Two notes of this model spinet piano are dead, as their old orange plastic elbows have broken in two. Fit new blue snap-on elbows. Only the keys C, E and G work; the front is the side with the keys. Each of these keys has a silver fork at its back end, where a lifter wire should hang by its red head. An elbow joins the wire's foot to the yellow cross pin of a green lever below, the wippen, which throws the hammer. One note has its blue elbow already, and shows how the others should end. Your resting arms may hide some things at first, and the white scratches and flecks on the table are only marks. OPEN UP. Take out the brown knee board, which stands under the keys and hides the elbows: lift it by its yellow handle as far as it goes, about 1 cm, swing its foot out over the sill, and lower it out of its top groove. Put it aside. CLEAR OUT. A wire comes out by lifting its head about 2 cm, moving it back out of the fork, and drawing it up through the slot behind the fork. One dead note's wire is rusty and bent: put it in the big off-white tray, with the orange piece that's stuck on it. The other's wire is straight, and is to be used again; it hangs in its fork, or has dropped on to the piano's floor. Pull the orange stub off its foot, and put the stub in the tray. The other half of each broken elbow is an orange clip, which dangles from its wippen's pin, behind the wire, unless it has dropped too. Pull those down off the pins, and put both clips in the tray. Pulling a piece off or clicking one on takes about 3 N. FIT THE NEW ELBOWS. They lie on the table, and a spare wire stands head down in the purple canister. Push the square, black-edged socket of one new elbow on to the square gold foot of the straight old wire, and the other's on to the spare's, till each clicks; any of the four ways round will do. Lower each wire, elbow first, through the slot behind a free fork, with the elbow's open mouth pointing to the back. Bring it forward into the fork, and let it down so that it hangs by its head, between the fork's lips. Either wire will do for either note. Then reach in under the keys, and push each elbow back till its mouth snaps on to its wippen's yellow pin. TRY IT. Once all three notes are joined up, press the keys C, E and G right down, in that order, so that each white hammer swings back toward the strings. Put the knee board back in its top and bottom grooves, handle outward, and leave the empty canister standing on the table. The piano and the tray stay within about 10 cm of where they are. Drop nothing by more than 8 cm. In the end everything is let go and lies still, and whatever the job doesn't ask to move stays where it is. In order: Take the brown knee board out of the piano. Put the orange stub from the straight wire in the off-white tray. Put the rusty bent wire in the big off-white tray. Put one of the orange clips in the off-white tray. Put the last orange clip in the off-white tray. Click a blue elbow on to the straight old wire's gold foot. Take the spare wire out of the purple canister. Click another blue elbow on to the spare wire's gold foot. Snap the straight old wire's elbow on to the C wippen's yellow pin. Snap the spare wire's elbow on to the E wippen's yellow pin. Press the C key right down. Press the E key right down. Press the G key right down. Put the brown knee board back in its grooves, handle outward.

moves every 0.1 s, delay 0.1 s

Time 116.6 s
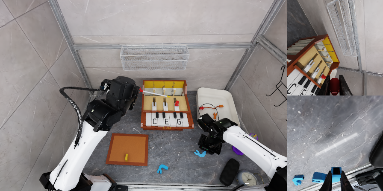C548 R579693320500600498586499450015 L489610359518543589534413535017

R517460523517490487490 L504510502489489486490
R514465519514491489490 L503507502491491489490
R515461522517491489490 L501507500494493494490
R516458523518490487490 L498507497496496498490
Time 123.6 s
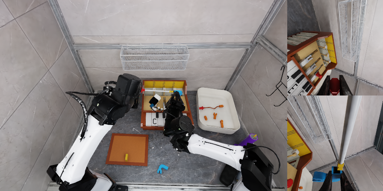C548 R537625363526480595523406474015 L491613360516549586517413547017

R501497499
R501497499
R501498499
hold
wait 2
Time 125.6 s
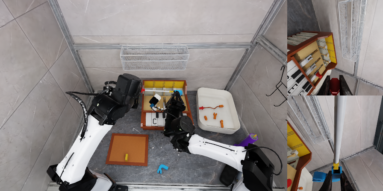C548 R537624362525480595524407474015 L491613360516549586517413547017

R497502502
R497502502
R497503502
R496504502
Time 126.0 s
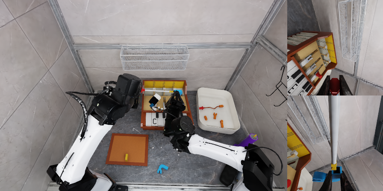C548 R536623362525480595525407473015 L491613360516549586517413547017

R496505502
R496506502
R495506502
R495506503
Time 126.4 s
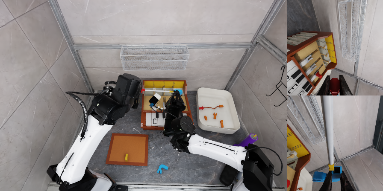C548 R536622362526479594525407473015 L491613360516549586517413547017

R495505502
R494504501
R494504501
R492503501
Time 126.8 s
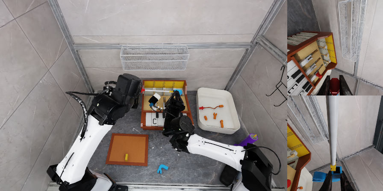C548 R536623362527480594525407473015 L491613360516549586517413547017

R491503501
R489502500
R487502500
R487502500
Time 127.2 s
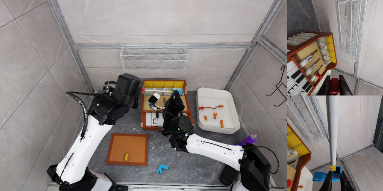C548 R536623362528481594525407473015 L491612360515549586517413547017

R488502499
R488502499501497498490
R488502499501497498490
R488502499501497498490
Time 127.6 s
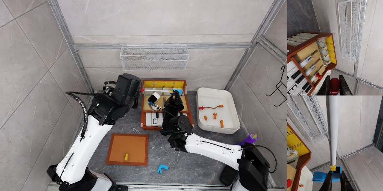C548 R536623362530481594525407473015 L490612360515549586517413547017

R488502499500497498490
R489502499500496498490
R490501499500497498490
R492501500500497498490 L502501500
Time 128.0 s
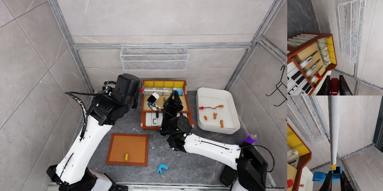C548 R535623362530481594525407473015 L490612360514549586517413546017

R493501500500497498490 L503502501
R494500500500497498490 L504501501
R494500500501497498490 L504501501
R495500500 L504501500
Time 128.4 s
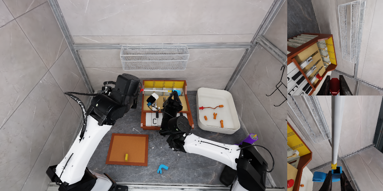C548 R534623362529481594524407474015 L489612360513549586517413547017

R495499500 L504501501
R495499500 L504501501
R498500500 L504501500
R501501501 L504501500
R502501501 L504501501
R505502501 L504501501
R508502502 L505501501
R510502501 L505501500
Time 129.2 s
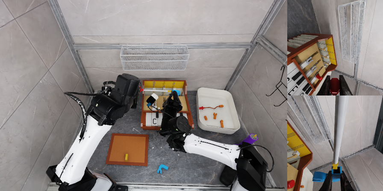C548 R533624363526480594524407473015 L489612360514549586518413547017

R517501501499503501490
R520501501499505502490
R520501501498505502490
R520501501498505502490
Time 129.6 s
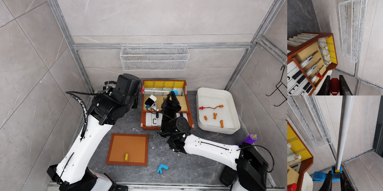C548 R531624363522478595524407473015 L490613360515550586518414547017

R520501501498505501490
R520501501499506501490
R518501502499506501490
R515501502499505501490 L497499501
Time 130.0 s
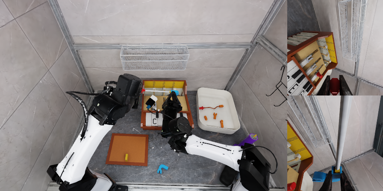C548 R532624362521479595524407474015 L491613360516549585518413547017

R512502501499505501490 L497499501
R511501501499505501490 L496499500
R510502502499505501490 L496499500
R508503502498504501490 L496500500
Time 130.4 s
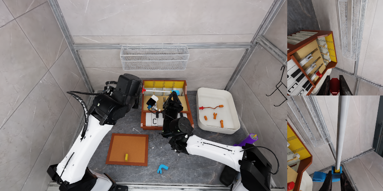C548 R533623362522478595524407473015 L492613360517549585517413547017

R507503502499503501490 L495500500
R506503501499503501490 L495500500
R504502501 L496500500
R498500499 L497500499
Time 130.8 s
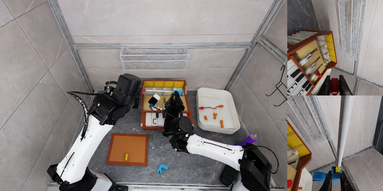C548 R536624363527480594524407473015 L492613361517549585517413547017

R493498498 L497500499
R493497498 L497500499
R495498499 L497500499
R496498500 L497500499
R496497499 L498500499
R496498499 L498500498
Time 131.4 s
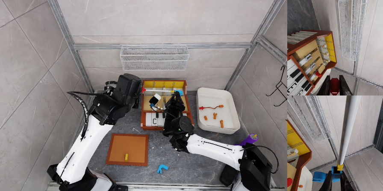C548 R537624363528480594523406474015 L492613361517549586517413546017

R497498500 L498500498
R497498500 L498500499
R498499500
hold
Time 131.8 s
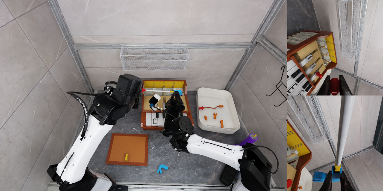C548 R536624363526480594523406473015 L491613360516549585517413547017

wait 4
R499499500499501500490
hold
R498500500
R498502500
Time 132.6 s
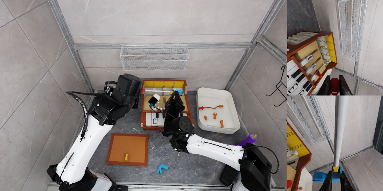C548 R536623362526479594524407473015 L491613360516549586517413547017

R498503501
R499503501
R499503501
R499503500
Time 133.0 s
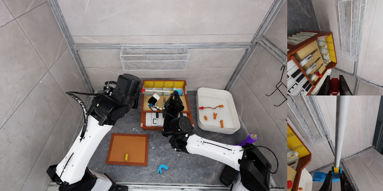C548 R535623362526479594524407473015 L491612360516549586517413546017

R498502500
R498502500
R498501500
R498501500
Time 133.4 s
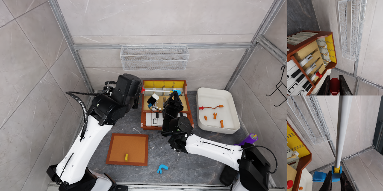C548 R534623362526480594524407473015 L491612360516549586517413546017

R497500500
R497500500
R497500500
hold
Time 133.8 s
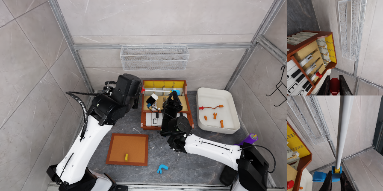C548 R533623362526480594524406473015 L491612360516549586517413546017

hold
hold
hold
R492498498501498500490 L505503500499501500490
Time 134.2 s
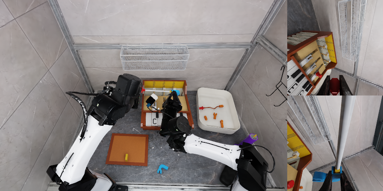C548 R533623362527480594523406474015 L491612360516549586517413546017

R484497497501496499490 L509504500498503499490
R484497497502496499490 L508504501498503499490
R481496496502493498490 L513506501498505499490
R479496495503491497490 L517507501497506498490
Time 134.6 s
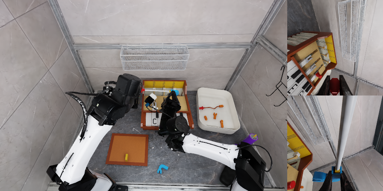C548 R532623362527480594524406474015 L491612360515549586517413546017

R480496495503491497490 L517507501497506498490
R481495495503492498490 L517507501497506498490
R481496496502493499490 L517507501497506498490
R481496496502492499490 L517507501497506498490
R481496495503490499490 L517507501497506498490
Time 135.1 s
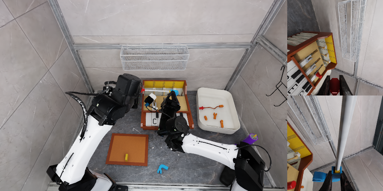C548 R532623362528481594524407474015 L491612360515549586517413546017

R480496495503489497490 L516507500497506498490
R482496496504488496490 L512505499498505498490
R482496496504490494490 L512504499498505498490
R483495496504491493490 L512504499498505498490
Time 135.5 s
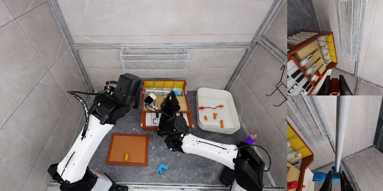C548 R531623362528481594526407474015 L492613361516550585518414547017

R483495496503491494490 L512504499498505498490
R483495496503491495490 L512504499498505498490
R487496497503493496490 L508503499499503499490
R490496498503494496490 L505502499
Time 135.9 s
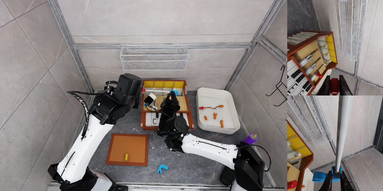C548 R531623362528481594525407474015 L492613361516550585518414547017

R493497498502495497490 L502501499500501499490
R495497499502497497490 L500500499500500500490
R498498499502498498490 L497499499500499500490
R501498500501499498490 L495498499501498500490
R502498500 L494498499
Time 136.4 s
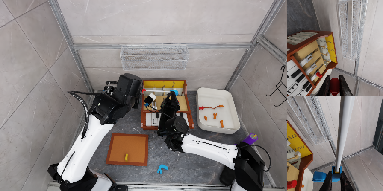C548 R531623362528481594524406474015 L492613361516550585518414547017

L494498499
L494499499
L494499499
L494498499
L494498499
L495499499
L495498499
R501497500 L495497500
R502497500 L496497500
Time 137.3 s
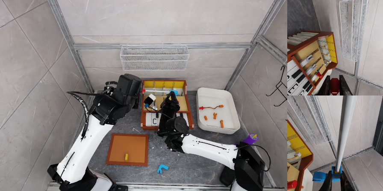C548 R531623362527480594523406474015 L491613360516550585517414547017

R503498500 L497498500
R503499500 L498499501
R503500500 L498499501
R503501500
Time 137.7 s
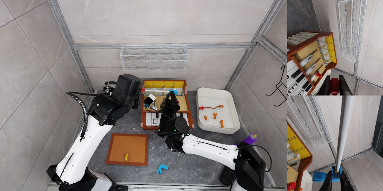C548 R531623362525479595523406473015 L491613360516549586517413547017

R503501500
R503501500
R503501500
R503501500
R503501500
R503501500
R503501500
R503501500
R503501500
R503501500
R502501500
R502501500
R501501500500501501522
R501501500500501501522
R501501500500501501517
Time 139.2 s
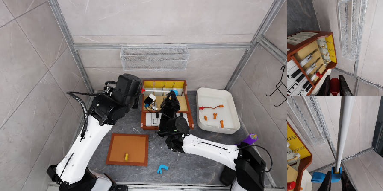C548 R531623362526480594523406474026 L491613360516549585517413547017

hold
L498499499
L498499499
R496504487
